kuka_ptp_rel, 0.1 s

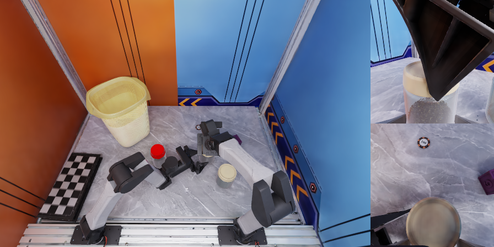R joints 24 88 69 -41 12 21, 325 -181 109, 53 1 -85, 1 -100 0, 70. L joints -51 135 61 77 8 -1, 342 -156 40, 52 -85 5, -86 -52 0, 72. Camera -126 -67 881, 64 0 -77, 0 -100 0

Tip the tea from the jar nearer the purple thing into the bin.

R: PTP_REL {A1 -0.82, A2 -0.35, A3 -0.40, A4 0.44, A5 -2.03, A6 -3.62}
R: GRIP(59.6)
L: PTP_REL {A1 -0.02, A2 -0.04, A3 0.02, A4 -0.07, A5 -0.02, A6 0.00}
L: GRIP(61.1)
